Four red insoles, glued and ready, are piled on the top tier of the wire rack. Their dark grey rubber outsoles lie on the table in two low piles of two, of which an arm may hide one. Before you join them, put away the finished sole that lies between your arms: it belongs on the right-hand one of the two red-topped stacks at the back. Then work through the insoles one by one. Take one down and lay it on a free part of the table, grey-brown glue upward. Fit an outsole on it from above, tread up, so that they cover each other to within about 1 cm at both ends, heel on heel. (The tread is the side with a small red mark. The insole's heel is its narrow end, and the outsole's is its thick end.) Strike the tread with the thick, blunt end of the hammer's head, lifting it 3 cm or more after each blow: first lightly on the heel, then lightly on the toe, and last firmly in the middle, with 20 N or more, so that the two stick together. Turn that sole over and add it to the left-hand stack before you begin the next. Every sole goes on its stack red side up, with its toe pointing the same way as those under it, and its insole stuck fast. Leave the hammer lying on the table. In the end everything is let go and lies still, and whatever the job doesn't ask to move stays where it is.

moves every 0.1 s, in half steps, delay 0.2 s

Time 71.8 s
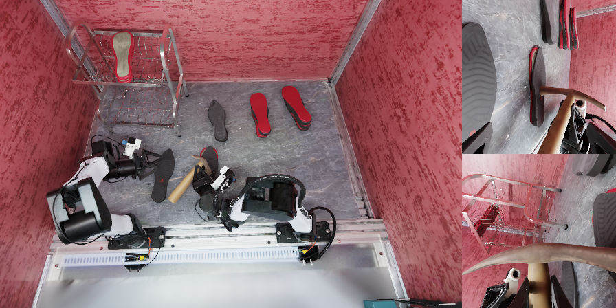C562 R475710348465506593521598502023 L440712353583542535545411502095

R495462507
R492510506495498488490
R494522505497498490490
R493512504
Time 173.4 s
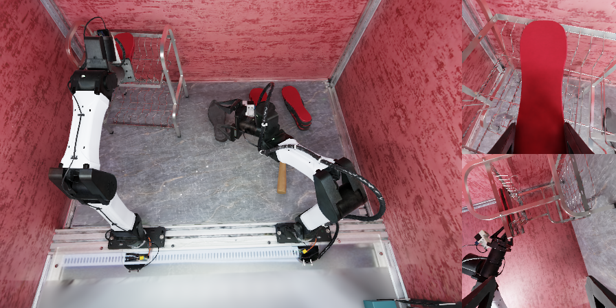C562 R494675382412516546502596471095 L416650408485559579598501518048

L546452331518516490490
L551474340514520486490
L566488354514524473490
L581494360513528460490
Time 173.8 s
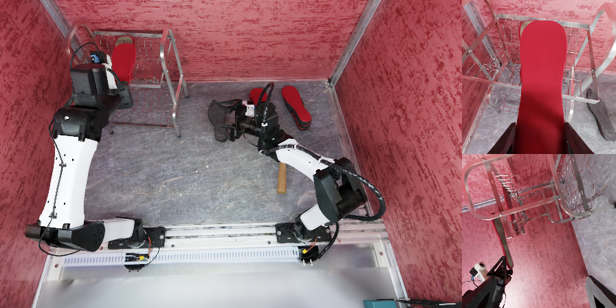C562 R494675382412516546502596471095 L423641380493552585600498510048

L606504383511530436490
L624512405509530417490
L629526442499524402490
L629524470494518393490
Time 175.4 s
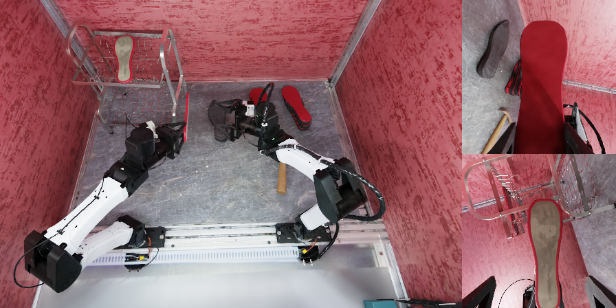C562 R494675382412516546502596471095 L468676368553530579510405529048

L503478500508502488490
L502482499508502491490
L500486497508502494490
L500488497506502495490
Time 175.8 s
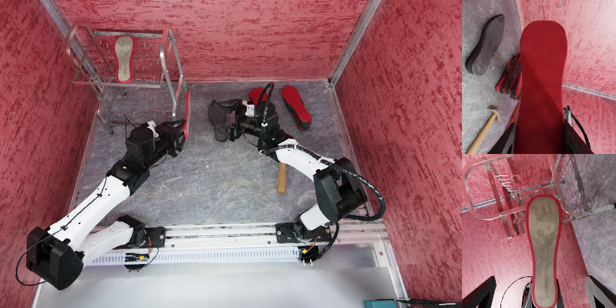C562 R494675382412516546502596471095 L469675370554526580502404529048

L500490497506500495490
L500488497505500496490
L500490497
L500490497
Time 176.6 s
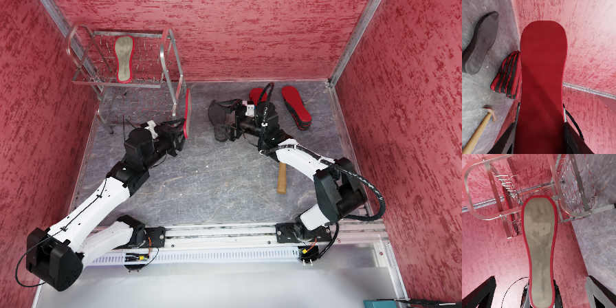C562 R494675382412516546502596471095 L469673370555522580499404527048

hold
R481498493
R461496488501502502500
R430492478
R411490478
R416490490503506500500
R429494502503508500500
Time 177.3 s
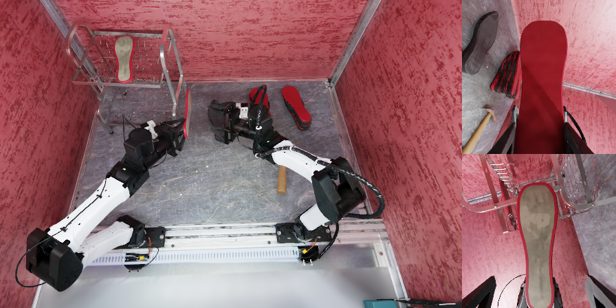C562 R486675378411515543503596472095 L469673370555522581499404526048

R443500516500510500500
R451504523500510500500
R460504523500508500500
R464502517
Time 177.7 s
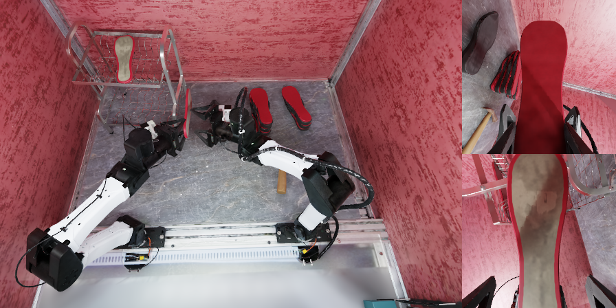C562 R473674375411515543503596473095 L469673370555522581499404526048

R479500512
R489498509
R498500507
R498500507
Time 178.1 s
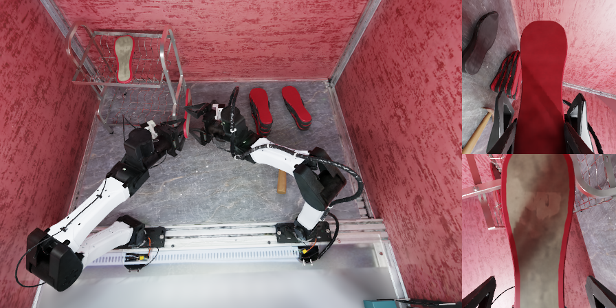C562 R468675377412515544503596473095 L469673370555522581499404526048

R497500505
R497500505
R498502504
hold
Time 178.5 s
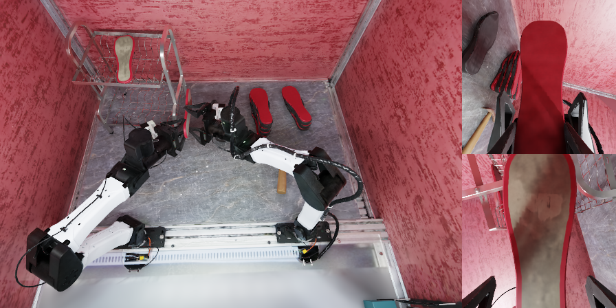C562 R468675378412515545502596473095 L469673370555522580499404527048

hold
hold
hold
hold
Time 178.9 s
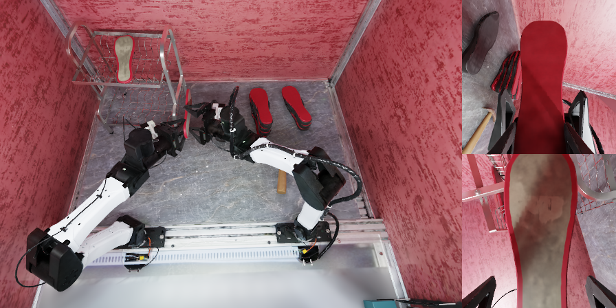C562 R468675378412515546502596473095 L469673370555522580499404527048

R499500498500500500460
R499500498500500500460
R500498500500500500460
R500500500500500500473
R501498502500500500478
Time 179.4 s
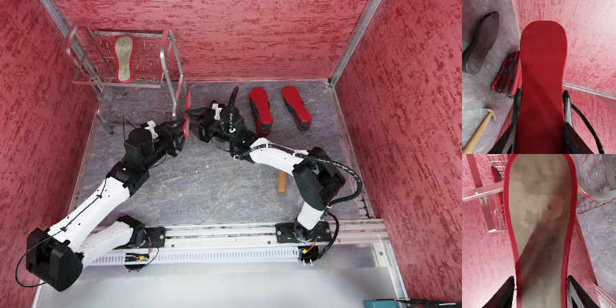C562 R468675378412515546502596473054 L469673370555522580499404527048

R501498502500500500479
R501498502500500500479
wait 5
L498498501500500500540
L500500500500500500540
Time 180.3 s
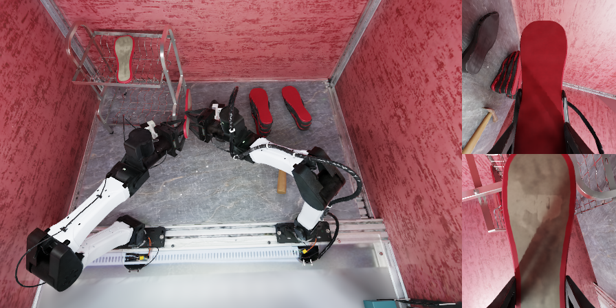C562 R468675378412515546502596473050 L469673370555522580499404527048

L500498500500502500535
L502498499500502500510
R500504497 L502498499500502500505
hold
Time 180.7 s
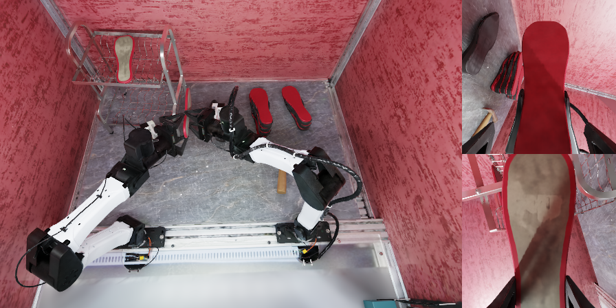C562 R468674378412515546502596473050 L469673370555522581499404527092

R502504499
hold
L486502499
L472502497
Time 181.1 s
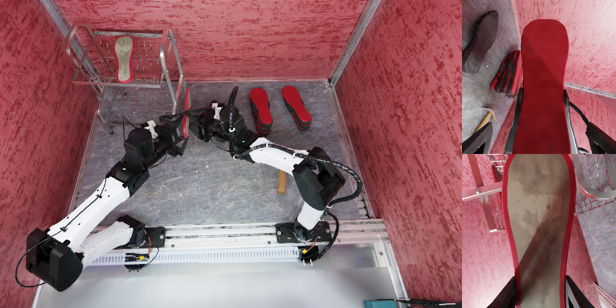C562 R468674378412515546502596473050 L469673370556522580499404527094

R520512496498502494490 L453496487503504500500
R540520495497502490490 L443492475504508499500
R554560471491506461490 L447498461512524498500
R564588449489510434490 L455512452513536497500
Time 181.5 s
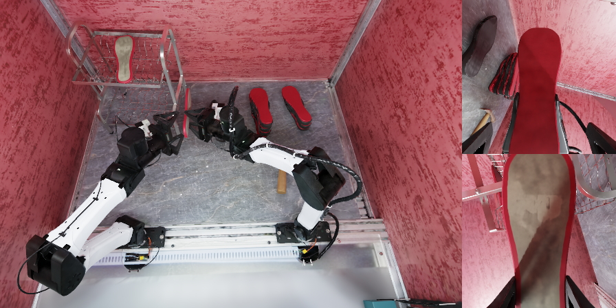C562 R468675378412516546503596472050 L463670370555519581497403525094

R556598427493506414490 L477532454516552497500
R550614416498502400490 L497530456523562496500
R547624419500496391490 L512522458529566497500
R552618431506492388490 L515514459533566499500
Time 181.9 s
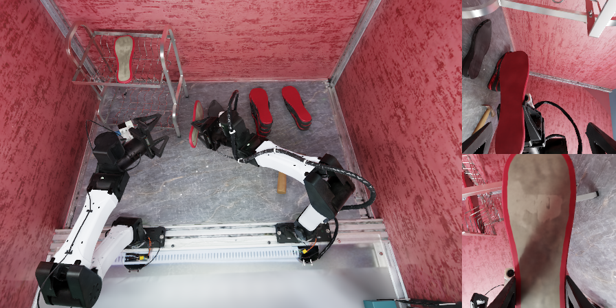C562 R474686371421541546527590467050 L452669366563512577495402519094

R556610440513488388490 L515506462533558501500
R559618443516484385490 L512502464532550504500
R562620443516478385490 L511504467525538505500
R562608446518474388490 L508510472519528505500
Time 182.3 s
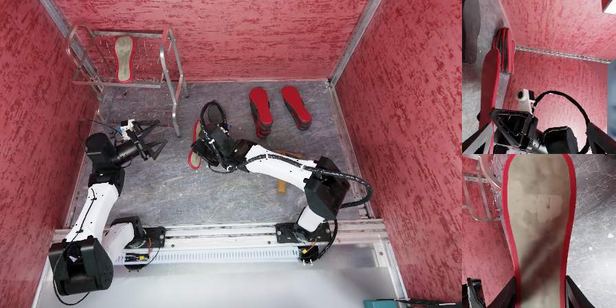C562 R476700358445572543568568474050 L451672363581503559496401511094

R557592455522472398490 L506512479513518503500
R550580460524472410490 L503516487507510502500
R546574474521478428490 L502518493
R542574485518484441490 L501518494
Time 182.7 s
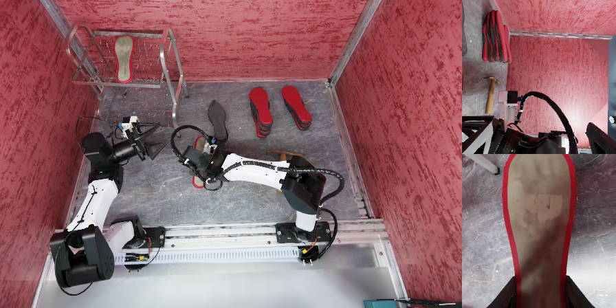C562 R479717348477587543595530491050 L452670360588499548498400502095

R540568498513490460490 L500520497
R535564505511496473490 L499518498
R533550509507498481490 L498512501
R529542507507500484490 L498504501
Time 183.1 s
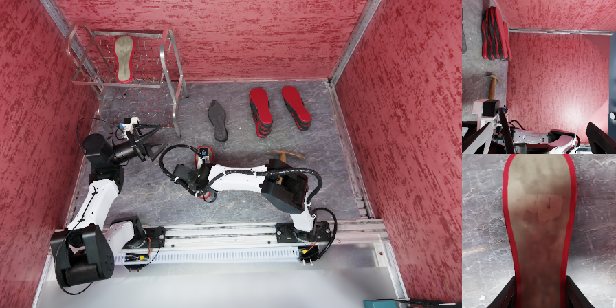C562 R481728343493588547600507502050 L453672359589499546498400501095

R528536505506500485490
R531532506506500485490
R532526504504502483490
R532520504504502483490
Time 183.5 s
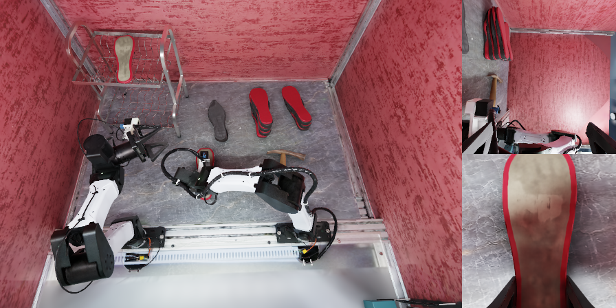C562 R481733344494588548600506502050 L453673359589499546498400501095

R531516503504502483490
R529512504506502485490
R529512504506502485490
R529512504506502485490
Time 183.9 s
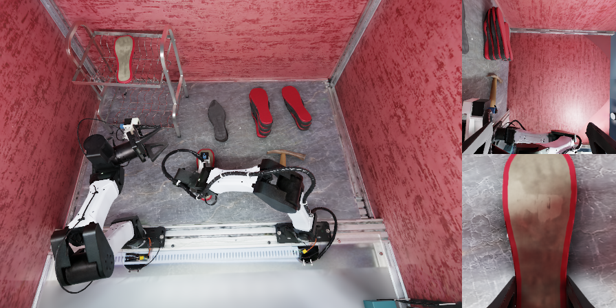C562 R481735344494588548600505502050 L453673359589499546499400501095

R528512503504502486490
R526510499501500489490
R517506499499500493490
R509502498
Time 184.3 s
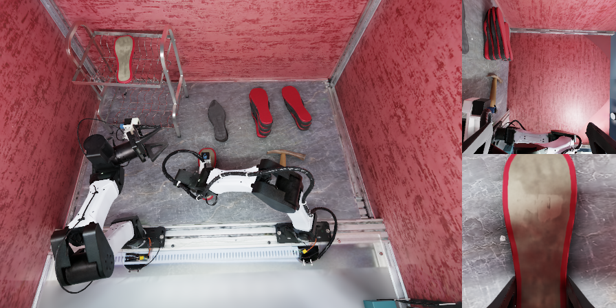C562 R483736344498587550600501502050 L453673359589499546499400501095

hold
hold
hold
hold
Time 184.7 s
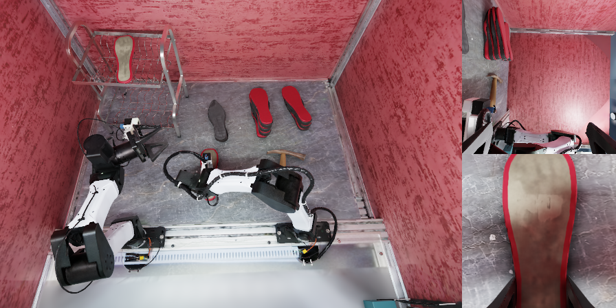C562 R485736344500587550600499502050 L453673359589499546499400501095

R497498500500500500540
R497498500500500500540
R497498500500500500534
R497498500498500501508
hold
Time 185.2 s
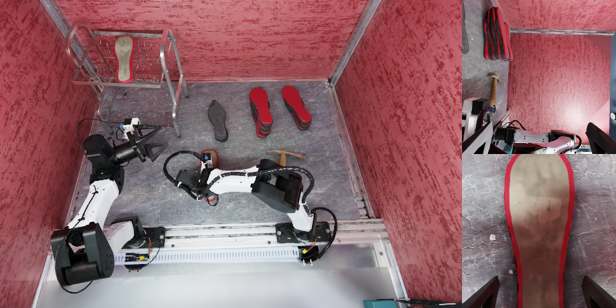C562 R485736344500587550600499502089 L453673359589499546499400501095

hold
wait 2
R499480498
R500460497
R494424499498496501500
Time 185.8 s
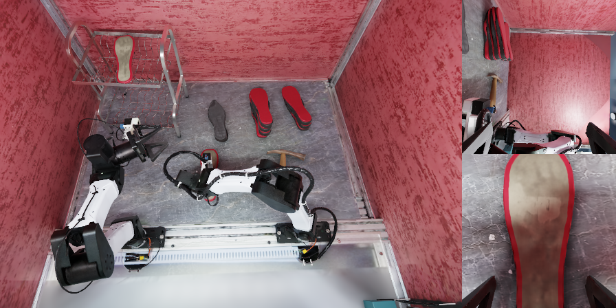C562 R485736344501587550600498502094 L453673359589499546499400501095

R491390502500494503500
R498384557501492507500
R513400609499490508500
R532432651497490503500
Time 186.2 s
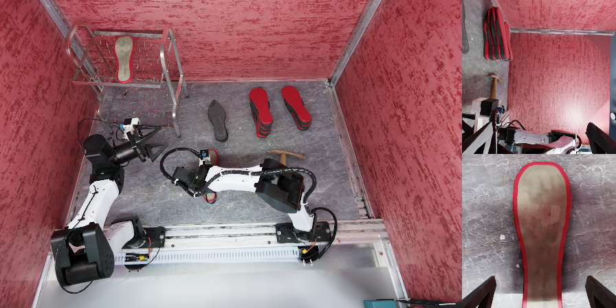C562 R484728345500587550600498504094 L453673359589499546499400501095

R534454662497486500500
R519464654499480498500
R508476650500476500500
R504484645502476499500
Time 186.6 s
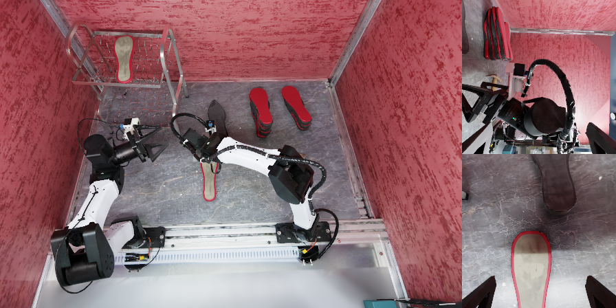C562 R489715370498586551600500502094 L453673359589499546499400501095

R507482643504478499500
R502480624506480501500
R498482603506480501500
R495490572503484500500
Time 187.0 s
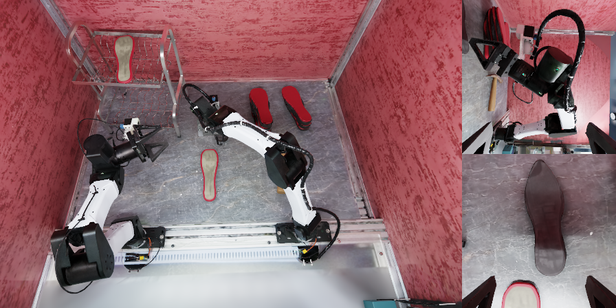C562 R493711396496584553600499508094 L453673359589499546499400501095

R493496550501486502500
R492502525500490503500
R492504509500492503500
R490502503498494504500
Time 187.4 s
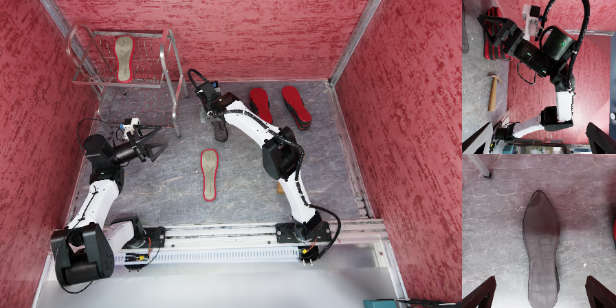C562 R493708408494583556599498513094 L453673359589499546499400501095

R490502503498496504500
R490502503499498506500
R490502506499498506500
R490502506
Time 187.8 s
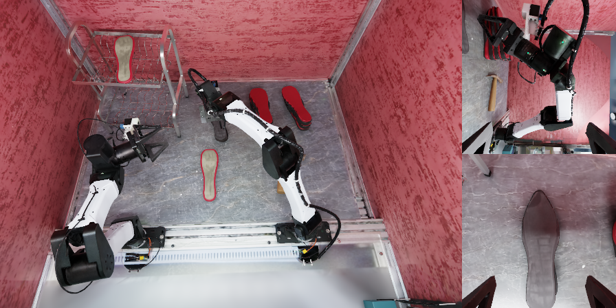C562 R494708409494583555599497515094 L453673359589499546499400501095

R492502506
R495500507
R497496505
R499496506
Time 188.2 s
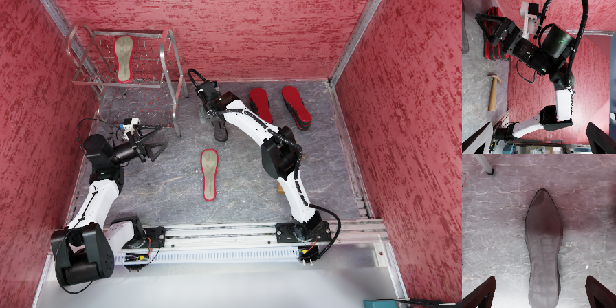C562 R493709409492584554599498516094 L453673359589499546499400501095

R500496503
hold
hold
hold
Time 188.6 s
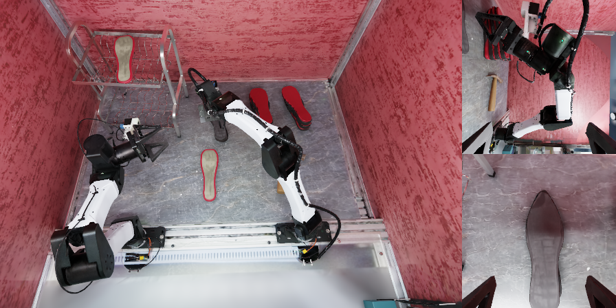C562 R492709409492583555599499516094 L453673359589499546499400501095

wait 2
R502508493
R503516485501500502500
R507536465
R515544446503500503500
R512524446508500506500
R500502453515500511500
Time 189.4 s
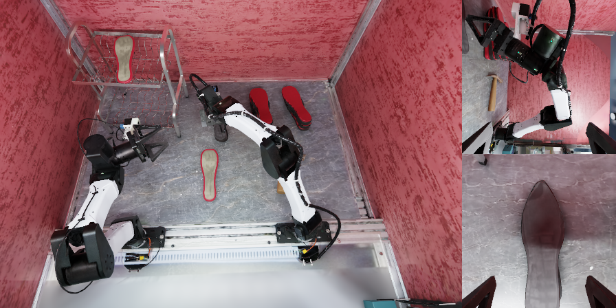C562 R494718407494585552599497516094 L453673359589499546499400501095

R488496476516502513500
R491508489513502510500
R496516501511504507500
R500526503509504505500
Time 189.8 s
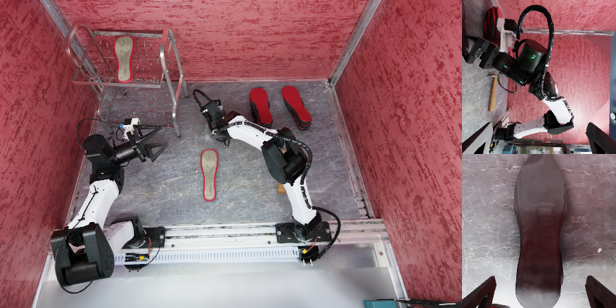C562 R496725399492585552598498518094 L453673359589499546499400501095

R503528503505504503500
R506532501
R506528498
R506526492
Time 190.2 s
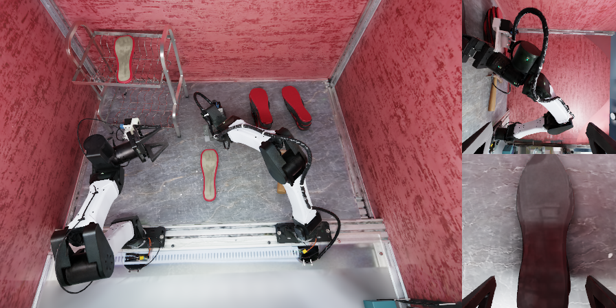C562 R495728400489583555598500518094 L453673359589499546499400501095

R508520491497504497500
R509518489496504495500
R509518489496504495500
R509516489496504495500
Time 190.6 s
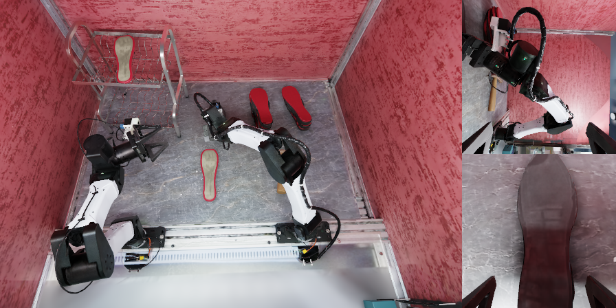C562 R494730400489582556598501518094 L453673359589499546499400501095

R509514489
R509512492
R509510492
R506506495
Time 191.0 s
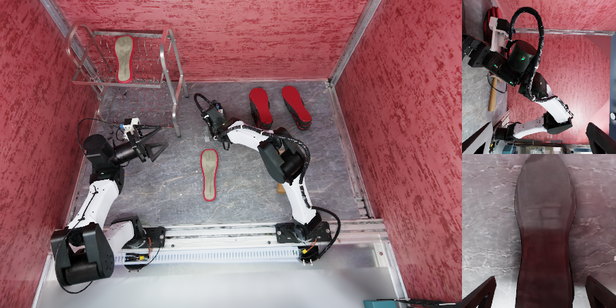C562 R495731400490582556599501517094 L453673359589499546499400501095

R505504496
hold
hold
hold
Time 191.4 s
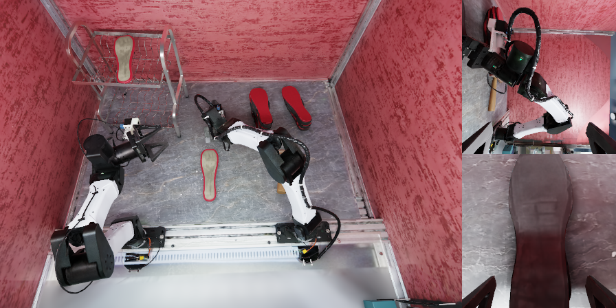C562 R496732399492583555599500516095 L453673359589499546499400501095

R499500498500498500460
R497498500500498500460
R500500500500500500460
R498498501501500502479
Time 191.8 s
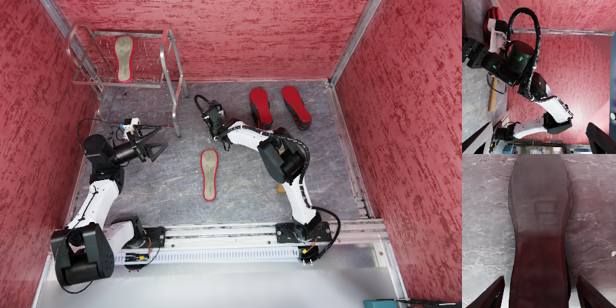C562 R496732399492583555599499516066 L453673359589499546499400501095

R498498501501500502484
R498498501501500502485
R498498501501500502486
R498498501501500502486
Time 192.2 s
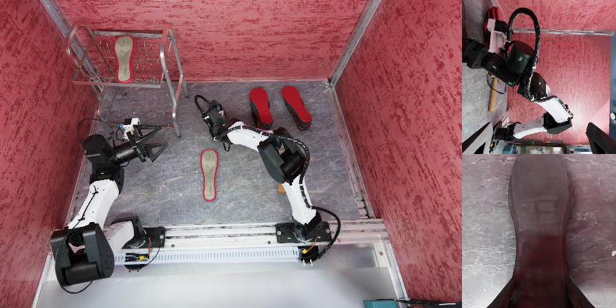C562 R496732399492583555599499516050 L453673359589499546499400501095

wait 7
R497496500
R493472504503500503490
R491450508505502506490
R476394496516510528490
R462340485527518551490
R451304447534522575490
R439284424543522595490
R438302404539520609490
R438324398532520616490
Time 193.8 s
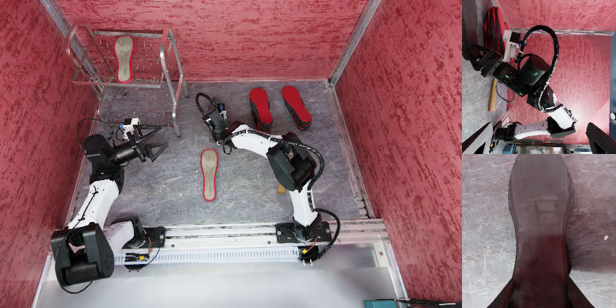C562 R494719392483577561598515509050 L453673359589499546499400501095

R443340401522518623490
R445340403516514625490
R449332407510510627490
R453326406504506630490
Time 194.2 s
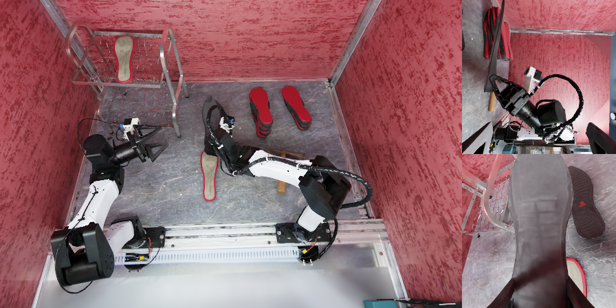C562 R487703371456556570582557506050 L453673359589499546499400501095

R458334410498500622490
R464346410494496614490
R471364425493496597490
R479380437492494585490
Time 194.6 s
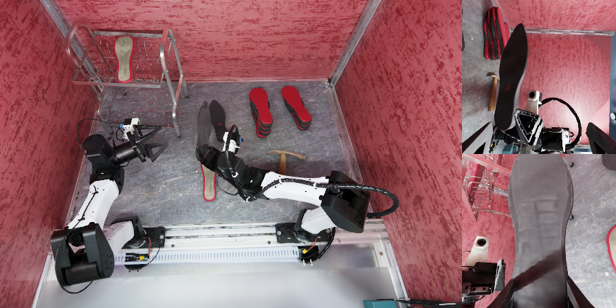C562 R480689353434530569544590503050 L453673359589499546499400501095

R488400458494496565490
R494418471496498548490
R500428484500500534490
R502434493502500527490
